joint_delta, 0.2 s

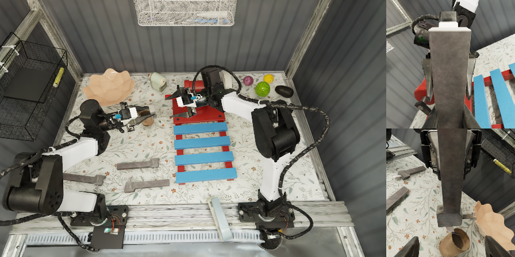R joints 26 110 77 -1 -70 -66, 341 39 215, -16 97 -18, 81 24 54, 62. L joints -8 78 32 48 65 32, 298 109 247, 29 -96 0, -80 -24 -55, 24. Camera -177 -38 863, 54 -1 -84, -2 -100 -1

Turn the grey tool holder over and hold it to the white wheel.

R504501499510502507500 L500500500499500500476
